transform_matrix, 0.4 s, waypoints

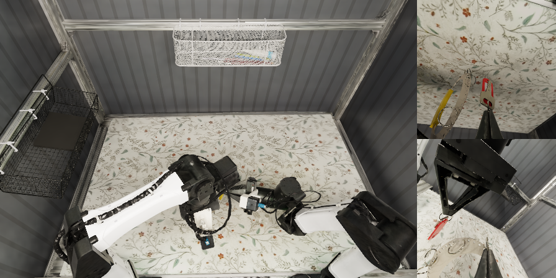R 227 11 209, 15 98 9, 75 -17 63, 2. L 173 89 203, 16 4 -99, -22 98 1, 2. Camera -121 56 884, 63 0 -77, -2 -100 -1
right matrix: -0.641 0.753 0.150 0.227 0.026 -0.173 0.984 0.011 0.767 0.635 0.092 0.209; gripper: 0.002
left matrix: -0.963 -0.220 0.158 0.173 -0.216 0.975 0.044 0.089 -0.164 0.008 -0.986 0.203; gripper: 0.002

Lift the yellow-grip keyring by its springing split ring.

right matrix: -0.879 0.477 -0.021 0.213 -0.035 -0.022 0.999 0.010 0.476 0.879 0.036 0.200; gripper: 0.000
left matrix: -0.963 -0.221 0.157 0.173 -0.216 0.975 0.045 0.089 -0.164 0.010 -0.986 0.203; gripper: 0.000
